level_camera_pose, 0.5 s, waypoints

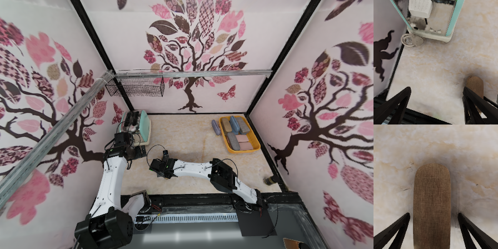R -139 772 255, -21 90 38, 96 12 25, 91. L -321 640 296, -14 90 40, 95 0 32, 94. Camera 801, 0 77 64, 100 1 0
R465693314479590538596512525091 L420660324486590540595500532094

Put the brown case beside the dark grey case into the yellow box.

R465693314479590537596512526018
